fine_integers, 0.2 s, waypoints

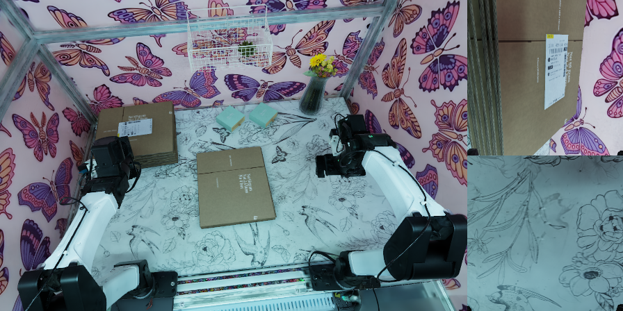R 296 -304 148, 24 1 -97, -1 -100 -1, 94. L 370 365 203, 79 26 -56, 56 9 83, 91. Camera -82 12 876, 53 0 -85, -4 -100 -3
29625,-30381,14808,-31098,124,-3851,9386,37050,36455,20296,14923,18684,10633,9071

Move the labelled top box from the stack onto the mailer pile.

29640,-30382,14811,-31094,128,-3881,9478,35322,36361,19800,15562,19356,10130,9480
